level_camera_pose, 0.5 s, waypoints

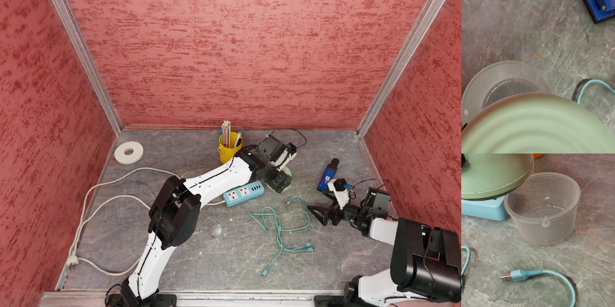R 318 788 442, -68 39 62, 71 12 70, 95. L 177 740 512, 50 78 37, 61 -2 -79, 85. Camera 885, 1 77 64, 100 -1 0
R580697360432539562571512570095 L544685378550578537561498421085

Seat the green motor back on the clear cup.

R579691363430532564568502573096 L550685389546575548571502429079
